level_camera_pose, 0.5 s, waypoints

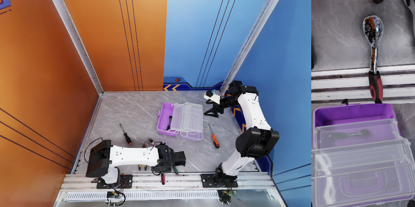R 316 620 494, -63 74 25, 37 0 93, 93. L 24 780 194, -3 99 10, 99 4 -9, 26. Camera 873, 0 76 65, 100 1 0
R579655374437574525537500593093 L506695299497599510599504491026

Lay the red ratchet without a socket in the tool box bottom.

R579655374437573525537500593093 L509714300501599510600499495027
